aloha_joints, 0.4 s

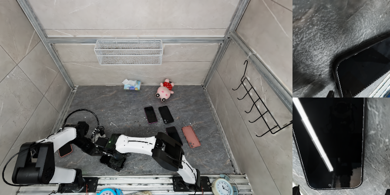R joints 74 121 94 -62 1 5, 121 83 44, 2 1 -100, 93 -38 1, 90. L joints 0 82 37 -57 30 30, 156 222 31, -19 -49 -85, -40 -75 52, 13. Camera -117 -57 888, 64 -1 -77, -1 -100 0
[-0.007, 1.429, 0.652, -0.996, 0.516, 0.521, 0.15, 1.285, 2.115, 1.641, -1.089, 0.022, 0.089, 0.99]

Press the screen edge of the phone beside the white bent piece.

[0.038, 1.487, 0.659, -0.981, 0.552, 0.429, 0.14, 1.302, 2.166, 1.689, -1.112, 0.015, 0.054, 1.00]
